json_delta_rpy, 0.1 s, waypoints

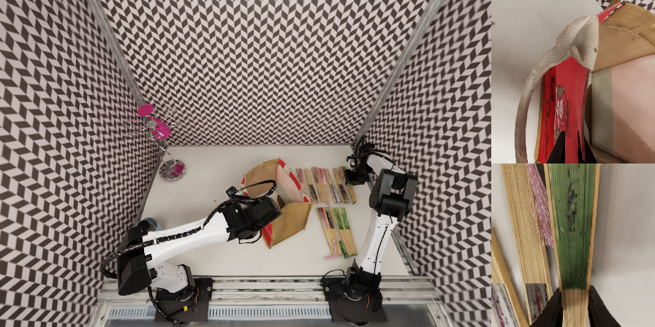R 446 -439 26, 12 0 -99, 0 -100 0, 24. L 233 50 193, 69 -10 -71, 42 -74 52, 12. Camera -114 70 872, 64 1 -77, 0 -100 -1

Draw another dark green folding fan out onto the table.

{"right": {"position": {"x": 0.6, "y": -3.8, "z": -2.8}, "rotation": {"roll": -0.7, "pitch": 0.0, "yaw": 0.6}, "grip": 0.00}, "left": {"position": {"x": -0.1, "y": 0.4, "z": 0.0}, "rotation": {"roll": 0.3, "pitch": 0.1, "yaw": 0.2}, "grip": 0.00}}
